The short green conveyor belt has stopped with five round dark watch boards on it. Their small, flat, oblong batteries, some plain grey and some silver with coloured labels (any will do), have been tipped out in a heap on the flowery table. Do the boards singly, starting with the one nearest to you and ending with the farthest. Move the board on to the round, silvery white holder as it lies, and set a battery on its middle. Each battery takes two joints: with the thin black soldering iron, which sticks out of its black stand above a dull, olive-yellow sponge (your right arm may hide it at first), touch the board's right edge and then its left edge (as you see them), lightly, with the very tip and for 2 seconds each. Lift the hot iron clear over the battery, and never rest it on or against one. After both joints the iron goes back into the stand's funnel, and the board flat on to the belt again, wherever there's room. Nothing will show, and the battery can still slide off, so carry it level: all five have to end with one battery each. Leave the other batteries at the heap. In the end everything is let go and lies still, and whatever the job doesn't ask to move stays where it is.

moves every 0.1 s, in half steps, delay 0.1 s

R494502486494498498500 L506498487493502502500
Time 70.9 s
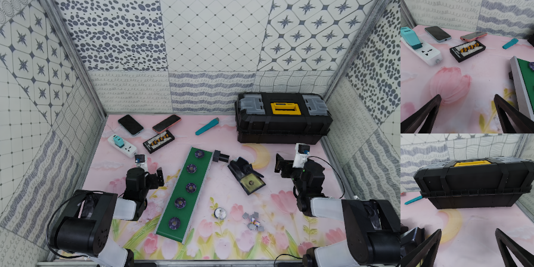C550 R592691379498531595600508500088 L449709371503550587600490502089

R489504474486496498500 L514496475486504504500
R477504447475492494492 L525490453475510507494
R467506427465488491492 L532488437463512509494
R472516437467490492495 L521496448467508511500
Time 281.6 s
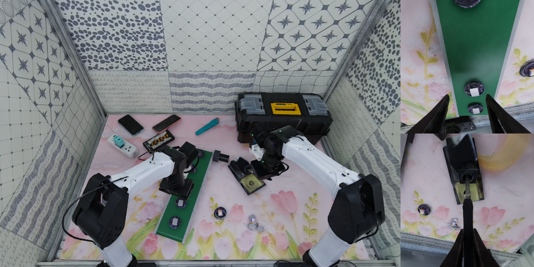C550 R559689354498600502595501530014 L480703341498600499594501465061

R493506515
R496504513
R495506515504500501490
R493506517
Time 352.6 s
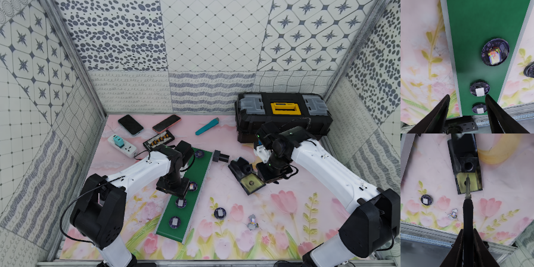C550 R561681347498600504595500532014 L477703342499600498594501466059

R499508504
R499508502
R499506502
R499506502
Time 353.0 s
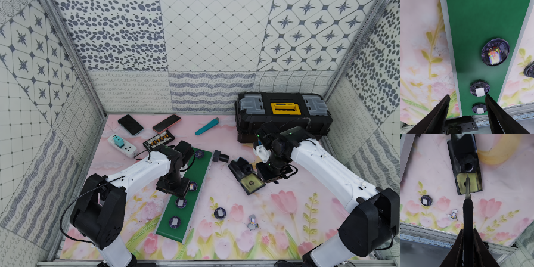C550 R561681347498600504595500532014 L477703342499600498594501466059

R499506502
R500504500
hold
hold
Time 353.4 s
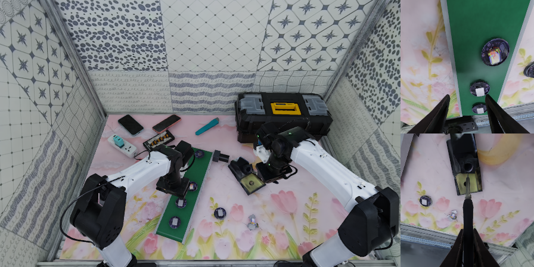C550 R561682348498600504595500532014 L477703342499600498594501466059

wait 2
R499504504
R498508508
R498508508
R497510510
R496510511
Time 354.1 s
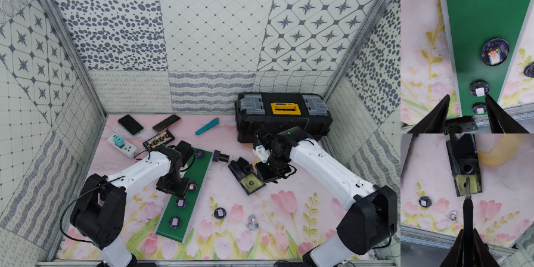C550 R561683349498600504595500532014 L477703342499600498594501466059

R497508510
R497508510
R494508511
R495506509
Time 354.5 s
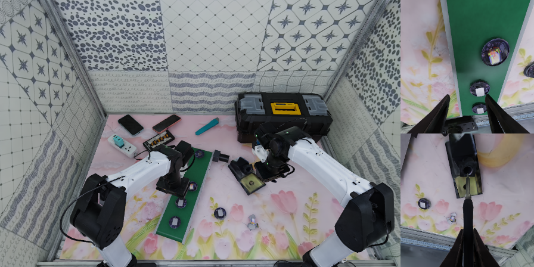C550 R561684350499600503595500532014 L477703342499600498594501466059

R494508511
R494508511
R495506509
R496508511
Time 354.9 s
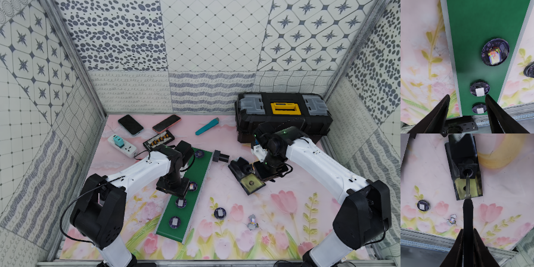C550 R560686351499600503595500533014 L477703342499600498594501466059

R496508513
R497506510
R496504507
R497498503
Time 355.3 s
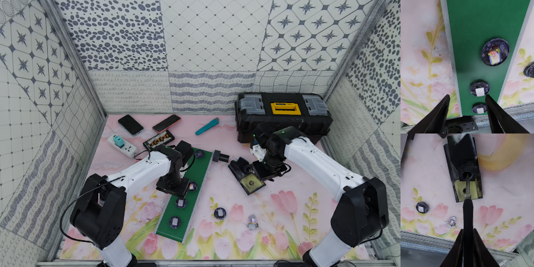C550 R560687353499600503595500532014 L477703342499600498594501466059

R497498503
hold
hold
hold
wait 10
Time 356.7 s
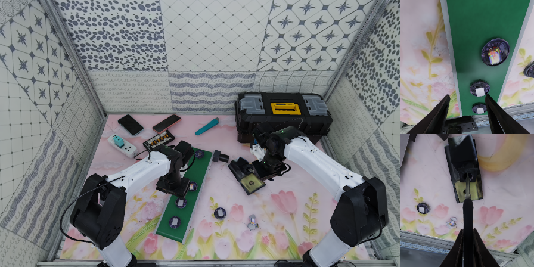C550 R560687353498600504595501532014 L477703342499600498594501466059

hold
R499504504
R498508508
R498506508
R497508510
R496508511
R497506510
